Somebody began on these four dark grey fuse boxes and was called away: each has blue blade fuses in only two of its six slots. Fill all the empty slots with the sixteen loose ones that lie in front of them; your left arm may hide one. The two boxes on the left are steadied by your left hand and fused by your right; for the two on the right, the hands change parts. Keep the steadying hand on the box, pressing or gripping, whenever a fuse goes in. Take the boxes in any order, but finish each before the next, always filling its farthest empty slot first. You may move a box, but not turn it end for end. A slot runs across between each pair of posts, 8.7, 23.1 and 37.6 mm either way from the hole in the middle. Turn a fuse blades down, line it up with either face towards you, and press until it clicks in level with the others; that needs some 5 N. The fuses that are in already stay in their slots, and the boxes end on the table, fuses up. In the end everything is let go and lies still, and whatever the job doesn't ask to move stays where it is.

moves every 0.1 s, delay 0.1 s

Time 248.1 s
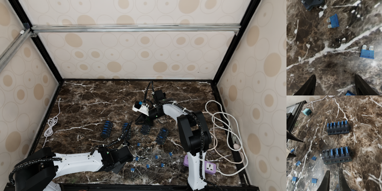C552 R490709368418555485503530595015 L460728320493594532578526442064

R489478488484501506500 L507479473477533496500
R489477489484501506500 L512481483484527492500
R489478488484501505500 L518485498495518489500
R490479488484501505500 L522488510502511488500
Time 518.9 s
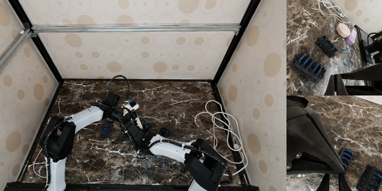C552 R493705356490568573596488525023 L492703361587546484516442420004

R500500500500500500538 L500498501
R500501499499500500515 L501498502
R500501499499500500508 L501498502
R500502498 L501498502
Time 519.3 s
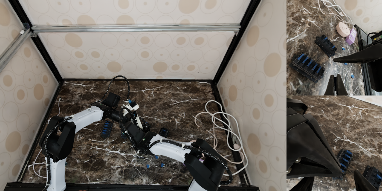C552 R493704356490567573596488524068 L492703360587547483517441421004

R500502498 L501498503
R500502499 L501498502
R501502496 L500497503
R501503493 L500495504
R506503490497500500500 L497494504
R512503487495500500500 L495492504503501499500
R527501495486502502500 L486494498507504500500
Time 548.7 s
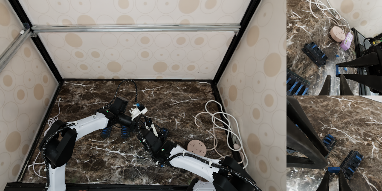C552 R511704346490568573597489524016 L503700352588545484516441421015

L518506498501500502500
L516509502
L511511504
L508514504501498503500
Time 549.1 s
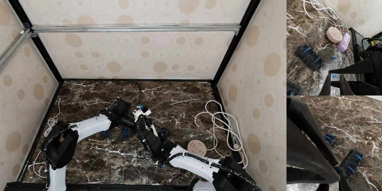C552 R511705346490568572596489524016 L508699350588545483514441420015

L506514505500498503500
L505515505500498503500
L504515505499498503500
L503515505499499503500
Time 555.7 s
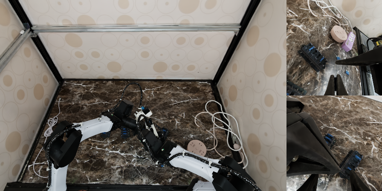C552 R511704346490568573596488524058 L509704351587547486518443420004

R498501498499499500513 L503497498
R498501498 L503497499
R498501498 L503496499
R498501498 L504496499
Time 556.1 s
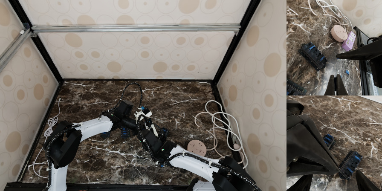C552 R511704346490567573596487524075 L508704351587548486519443420004

R498501498 L504496499
R499501495 L503495499
R499502492 L503494500
R502502485498502501500 L504492503502502498500
R504503477498504502500 L504491506503502499500
R512505469496513503500 L511491515509503499500
R521509463493522502500 L517493524516504499500
R531526468489534501500 L524500535524506500500
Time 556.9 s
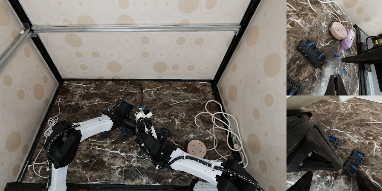C552 R509701343489564576598496518075 L509704349585550483519441421004

R539540472487541498500 L527507546531506501500
R544558488487543495500 L527508556536505502500
R548568497489541492500 L527506561539506502500
R546561500490530490500 L526502562539506502500
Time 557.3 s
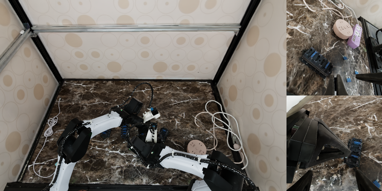C552 R510708342509565575597510480075 L516710355580558483513456411004

R540549500491521490500 L525501562539506502500
R531534496491510490500 L518501554533505501500
R526529491490504488500 L512501547528503500500
R525528488488499486500 L505500538522501499500
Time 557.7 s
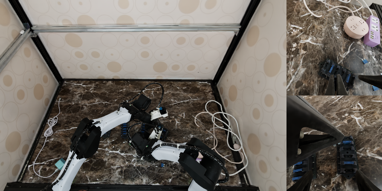C552 R516718349524565572589515457075 L524714363575565489504479402004

R526531485486498485500 L503497534518499497500
R528532484485497484500 L502497529515498496500
R530533484485498484500 L501499526513497496500
R529531482484498484500 L501501524511497496500
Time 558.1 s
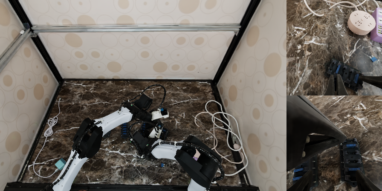C552 R516720352524563574588517457075 L524715366574567493502488401004

R529530481484498484500 L500500521509498496500
R528528480485499486500 L499497520508498496500
R527527479485499486500 L499497518507498497500
R526527478485499487500 L499497517507498497500
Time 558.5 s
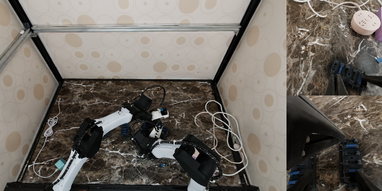C552 R516721353524563574589515458075 L525716368575566496502491400004

R526527477485500487500 L499496516506498497500
R526527477485500487500 L499496516506498498500
R526527477485500488500 L498497515506498498500
R526527477485500488500 L498497514505498499500
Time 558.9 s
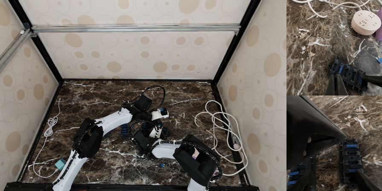C552 R517721354524563574590514458075 L525716368576565497502492400004

R525526477484500488500 L498498512504498499500
R524527476484500488500 L499498508503499499500
R522526475484500489500 L499499507
R521526475483499489500 L498499505
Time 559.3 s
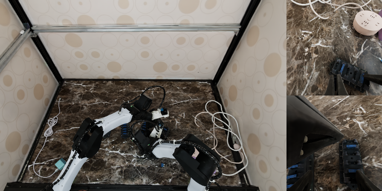C552 R518721354526561575590514458075 L525716369576565499502496400004

R520526474483499489500 L499499504
R516525474483498490500 L501499503
R514525474483497490500 L503497502
R513525473483496491500 L503497502
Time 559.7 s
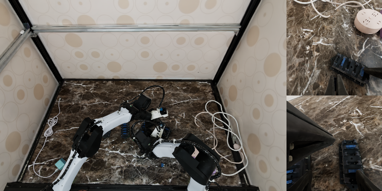C552 R520721355529560575588514455075 L524717370576565499503496400004

R512525473482496491500 L503497502
R512525473482496491500 L503497502
R512525474482496491500 L503497501
R512525474482496491500 L503497501
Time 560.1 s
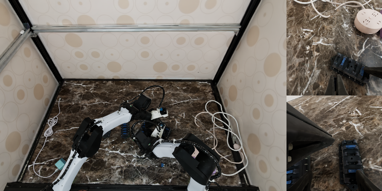C552 R520721355529560575588514455075 L524716370576565499503496400004

R512525473482496491500 L503497502
R512525473482496491500 L502497501
R511524473482496491500 L502497501
R511525473482496491500 L502497501
R511525473482496491500 L501497500
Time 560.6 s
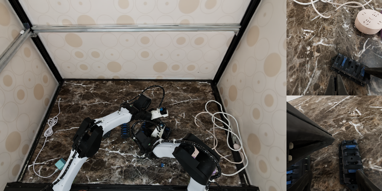C552 R520721355529560575588514455075 L524716370576565500503496400004

R511524473482496491500 L501497500
R511524473482496491500 L501498500
R511524473482496491500 L501498500
R512525473482496490500 L501498500
R511525473482496490500
R500500500500500500500 L500500500
L500500500
R500502498
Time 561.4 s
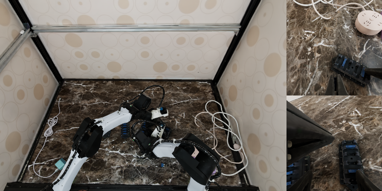C552 R520721356529559575587515454075 L525716371577564500503497400004

R499504494496498498500 L499502498
R499504492495497496500 L498504497
R499505492495497496500 L498504497
R499505492495497496500 L498504497
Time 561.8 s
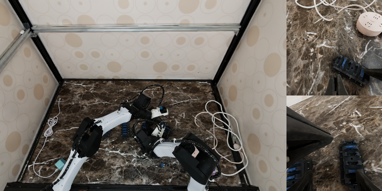C552 R520721357529558576586519453075 L525715372577564501503498400004

R499505492495497496500 L498504497
R500504492495497496500 L498504497
R501504493495498496500 L498504497
R501504493495498496500 L498503498
R500504494496498497500 L499503499
R500503496497498498500
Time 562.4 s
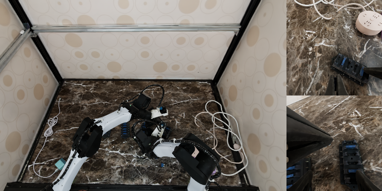C552 R520721356529559575587516454075 L524716371576564500503496400004

R500503497
R500502498
R500502498
R500502499
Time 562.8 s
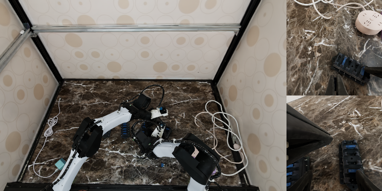C552 R520721355530559575588514454075 L524716371576565500503496400004

R499498496
R499495493
R500493490498500500500
R500492489498501501500
R506495484494501498500
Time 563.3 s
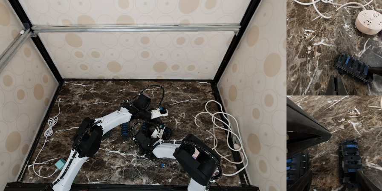C552 R520722353530562573589510455075 L524716371576565500503496400004

R510499479490500495500
R513503481488500494500
R514507484489500494500
R511508494493501497500
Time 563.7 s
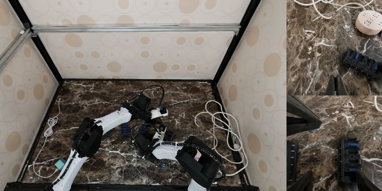C552 R523723346533568566590499456075 L524716371576564500503496400004

R509509501496501499500
R507511506
R508514509
R507516510
